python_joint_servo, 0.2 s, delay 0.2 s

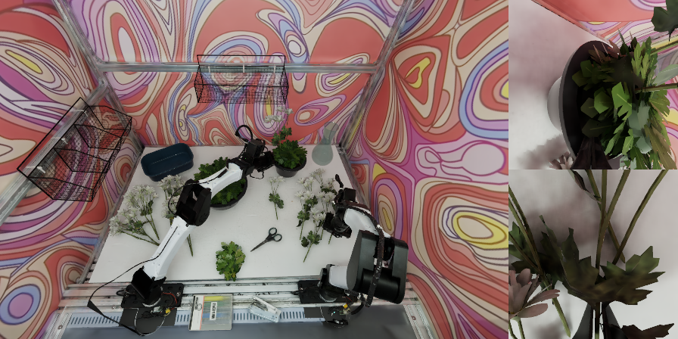R joints -16 75 37 -41 2 10, 214 -376 26, 15 -8 -98, -46 -89 0, 5. L joints -38 152 134 -12 14 -53, 540 -158 101, 52 -70 -49, -14 -63 76, 3. Camera -145 -34 857, 64 -2 -77, -2 -100 1
right.servo_j([-0.285, 1.313, 0.645, -0.722, 0.041, 0.178])
right.gripper.move(0.005)
left.servo_j([-0.661, 2.646, 2.336, -0.202, 0.245, -0.918])
left.gripper.move(0.003)

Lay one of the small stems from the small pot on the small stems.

right.gripper.move(0.023)
left.servo_j([-0.661, 2.660, 2.323, -0.250, 0.245, -0.919])
left.gripper.move(0.002)
